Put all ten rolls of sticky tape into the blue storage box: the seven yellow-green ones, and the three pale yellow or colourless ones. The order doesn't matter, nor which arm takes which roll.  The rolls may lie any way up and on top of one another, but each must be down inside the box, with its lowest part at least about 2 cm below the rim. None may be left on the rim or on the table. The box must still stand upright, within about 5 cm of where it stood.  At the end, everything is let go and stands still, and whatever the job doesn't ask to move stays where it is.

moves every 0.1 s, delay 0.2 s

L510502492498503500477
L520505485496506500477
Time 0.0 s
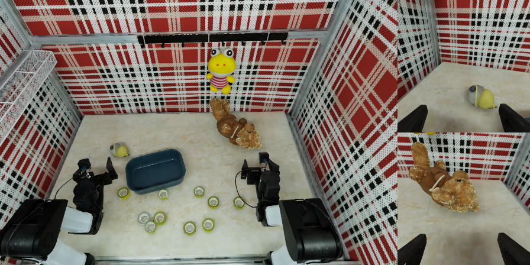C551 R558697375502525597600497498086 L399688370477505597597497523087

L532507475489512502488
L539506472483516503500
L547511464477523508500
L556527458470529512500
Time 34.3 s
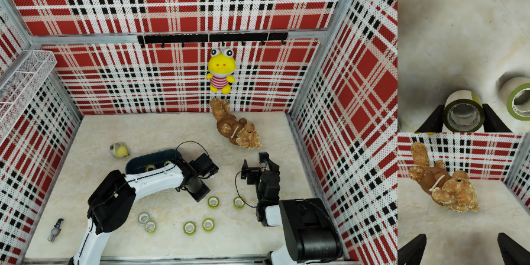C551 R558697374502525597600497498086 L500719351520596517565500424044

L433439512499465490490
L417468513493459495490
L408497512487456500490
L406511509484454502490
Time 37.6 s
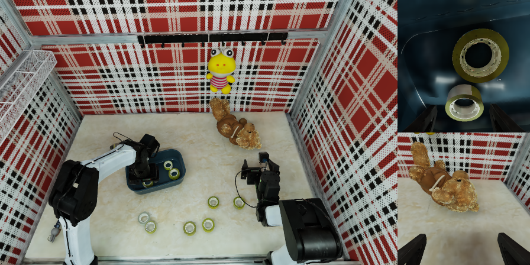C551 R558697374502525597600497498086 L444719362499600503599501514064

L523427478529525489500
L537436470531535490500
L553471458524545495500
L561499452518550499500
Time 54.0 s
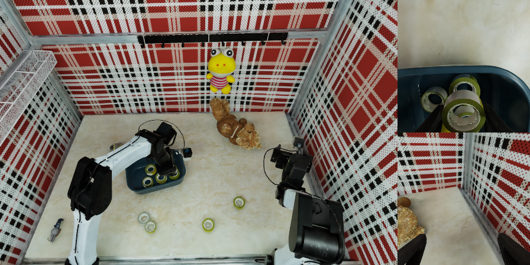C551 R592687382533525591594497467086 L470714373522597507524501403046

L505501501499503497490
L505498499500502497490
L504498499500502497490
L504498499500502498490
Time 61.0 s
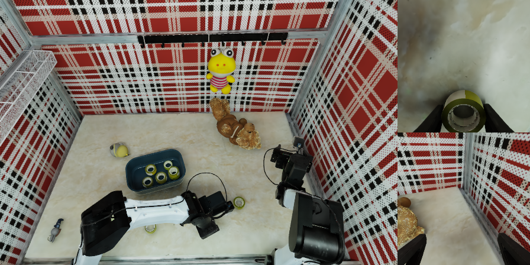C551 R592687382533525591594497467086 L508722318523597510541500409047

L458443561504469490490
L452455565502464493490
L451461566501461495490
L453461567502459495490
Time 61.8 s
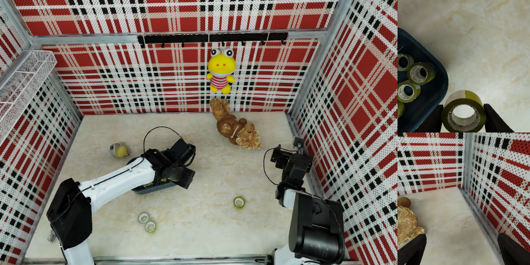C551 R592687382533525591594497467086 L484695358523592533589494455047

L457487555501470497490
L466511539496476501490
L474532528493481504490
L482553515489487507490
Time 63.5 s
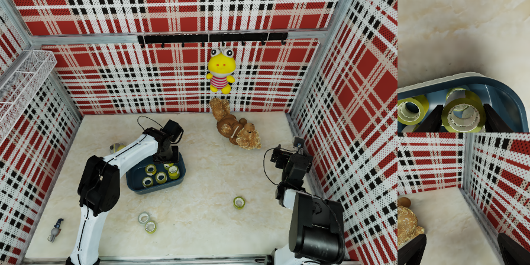C551 R592687382533525591594497467086 L466713385500596527600499504047

L497509495497500501490
L499496497
L499495497
L499495497
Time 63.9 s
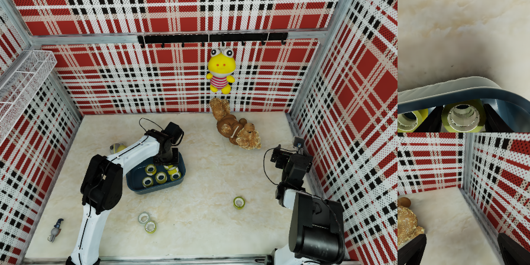C551 R592687382533525591594497467086 L465717385498597525600501505047

L499495498
L499495498
L499495498
L499496498
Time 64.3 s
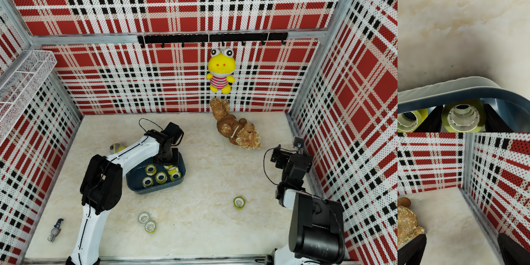C551 R592687382533525591594497467086 L464717385498597525600501505047

L500496499
L500496499
L500496499
L500496500
L501496501
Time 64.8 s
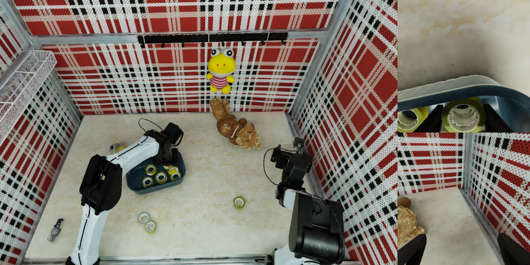C551 R592687382533525591594497467086 L464717385498597525600501505047

L501496502
L501496503
L501496503
L502496503
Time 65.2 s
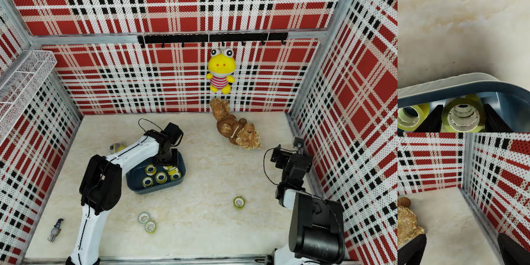C551 R592687382533525591594497467086 L464717384498597524600501505047

L502495503501500500519
L502495503501500500519
L502483500503501499515
L503473498506501497500
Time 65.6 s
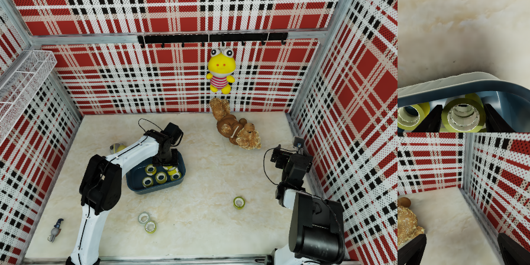C551 R592687382533525591594497467086 L464717383497597523600502505056

L501452483511495493500
L498437468514489490500
L492445449515481487500
L491458439515475486500
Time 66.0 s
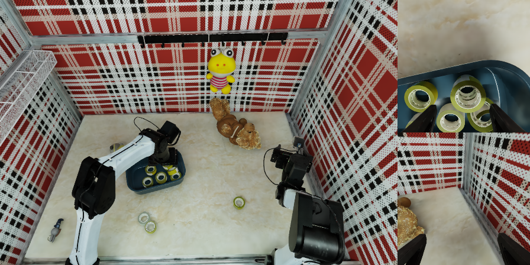C551 R592687382533525591594497467086 L462709379499597526600499507064

L485490430510472487500
L482512431507470488500
L479526433505476491500
L479530435505483493500
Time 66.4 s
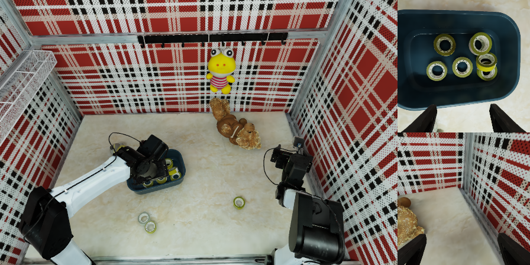C551 R592687382533525591594497467086 L456696355505593536595485526064

L483528445504493497500
L486527454502500500500
L492525473500502503500
L494525484498502505500
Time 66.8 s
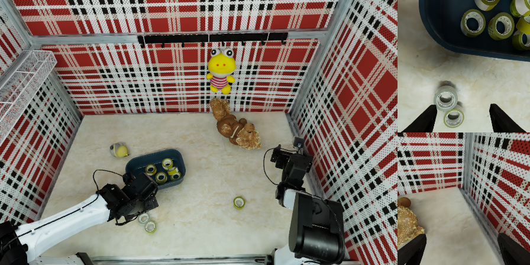C551 R592687382533525591594497467086 L448705330504593536591481538064

L498517496500500505500
L500512500501500504500
L501509502501500503500
L499508503501500503500
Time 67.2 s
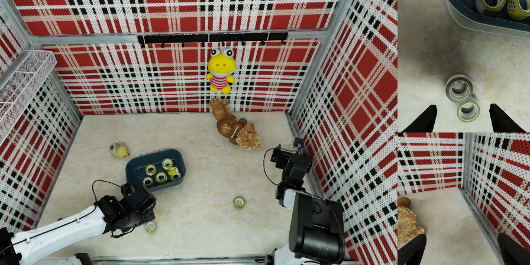C551 R592687382533525591594497467086 L446710323503594533592484536064

L499508503501500503500
L499508502501500503500
L499506502501500503500
L499503501
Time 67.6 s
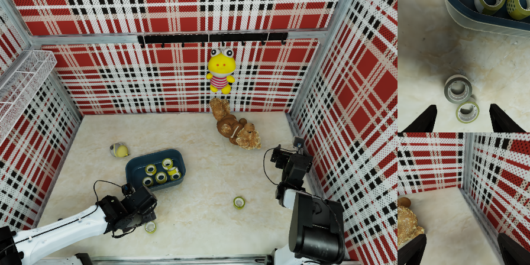C551 R592687382533525591594497467086 L446711324503594533592485536064

hold
hold
hold
hold
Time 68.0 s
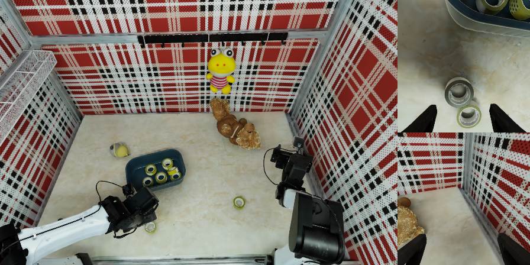C551 R592687382533525591594497467086 L446712324501594534592486536064

hold
L499510501497499503500
L498518502494498506500
L498523503492498508500
L500520505492498507500
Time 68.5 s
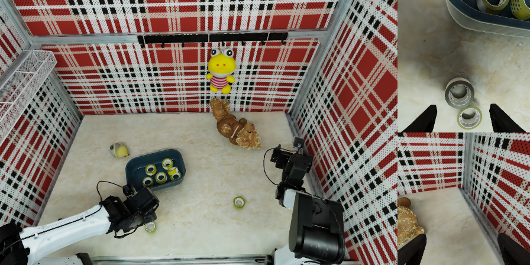C551 R592687382533525591594497467086 L446714324499594533592489536064

L503512507495498503500
L505508509497498501500
L504502508
L505499506
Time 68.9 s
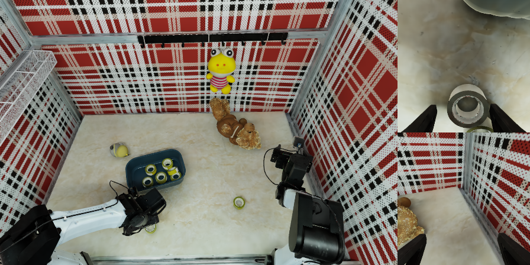C551 R592687382533525591594497467086 L444722323489596524593501538064

L504497505
L503497504
L503497504
L503497504
L503497503
L502498501
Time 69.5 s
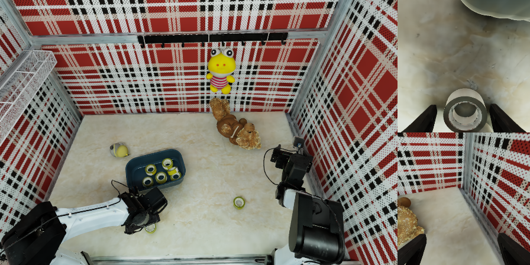C551 R592687382533525591594497467086 L445723325488596524592502539064

hold
L500501498
hold
hold
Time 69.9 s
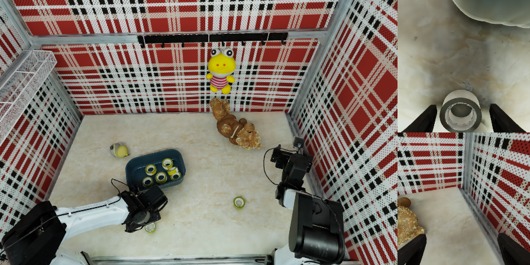C551 R592687382533525591594497467086 L446722325490596524592500539064

hold
hold
L499500500499501501463
L499500500500500501463
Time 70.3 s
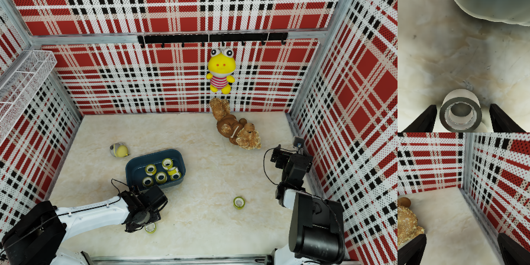C551 R592687382533525591594497467086 L446722325490597523592500539064

L500499500500500500480
L500499500500500500483
L501487501505500496483
L501475502509500492483
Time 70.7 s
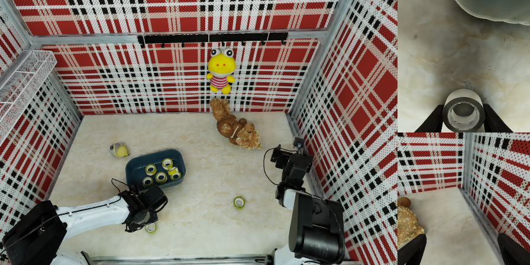C551 R592687382533525591594497467086 L446722325489597523592501539045

L501451508516506486490
L500435512520512483490
L497434530518519490490
L496441545514523498490
L499464565506528509490
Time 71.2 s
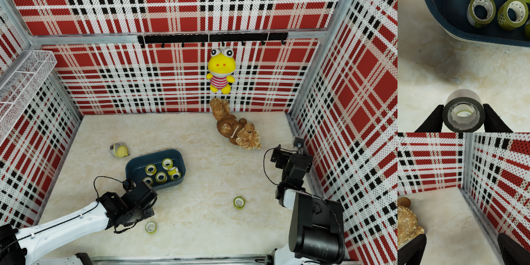C551 R592687382533525591594497467086 L446706329506592539593481533045

L502482576500532515490
L503507578495533517490
L503521575493532516490
L504529562493524511490
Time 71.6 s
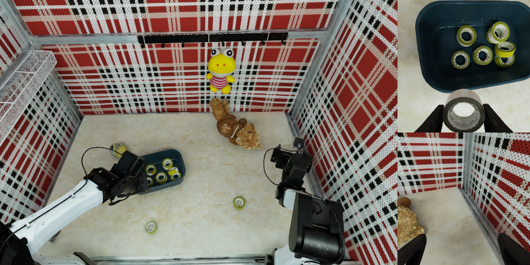C551 R592687382533525591594497467086 L444695351507591541598486513045

L504532554493515507490
L505533539494508503490
L504533530495504502490
L503526518496502501490
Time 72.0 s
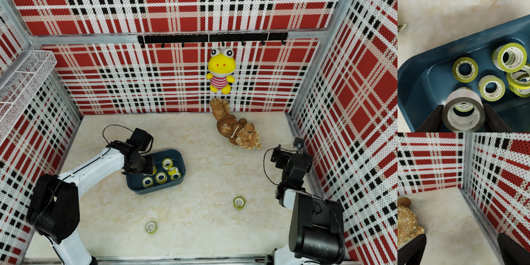C551 R592687382533525591594497467086 L444706371502596529600499495045

L504520514498501500490
L504509510
L504502508
L504499507
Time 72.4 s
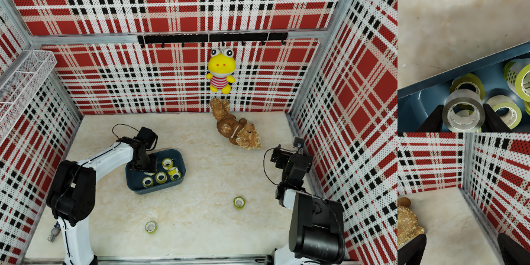C551 R592687382533525591594497467086 L444716376500597522600502493045

L504498507
L503499506
L503499506
L503499506
L502499506
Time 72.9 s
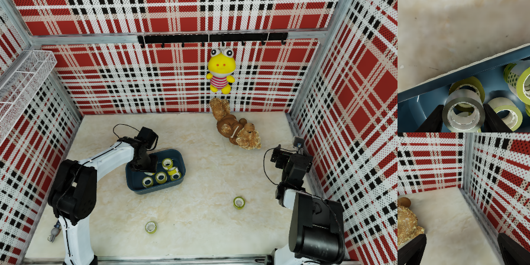C551 R592687382533525591594497467086 L444716376500597522600502492045

L501500504
L501501502
hold
hold
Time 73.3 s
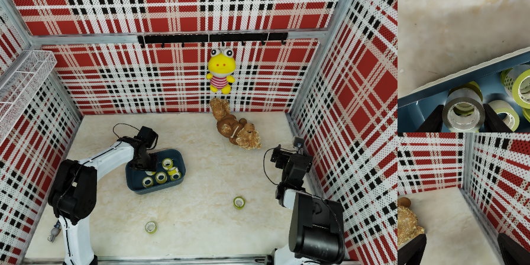C551 R592687382533525591594497467086 L445716378501597524600500492045

hold
hold
L500499499499501500520
L500498499499500500520
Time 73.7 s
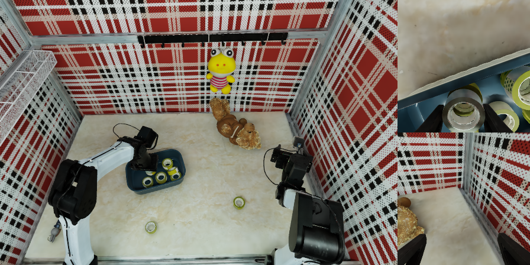C551 R592687382533525591594497467086 L445716378502597524600500492045

L500487495502501500516
L499477490504501499500
L500457475509506497500
L502437461515511495500
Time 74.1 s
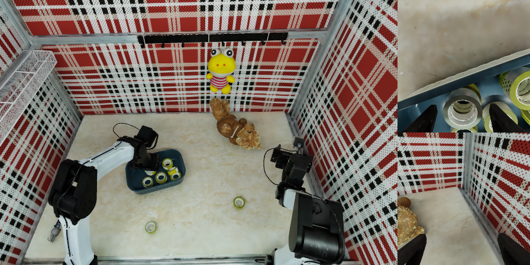C551 R592687382533525591594497467086 L445716378502597525600500492063

L507440442518519494500
L514454430518526494500
L518486419513532497500
L519506417509535499500
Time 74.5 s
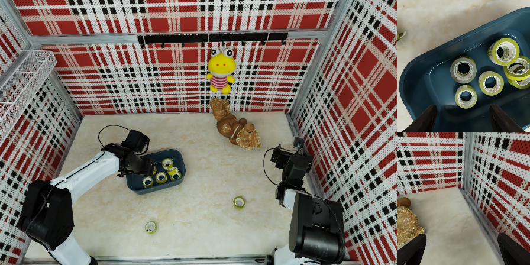C551 R592687382533525591594497467086 L444701365509593536598498482063

L519516418509534498500
L519517420509533497500
L517517431506529497500
L515518442502526499500
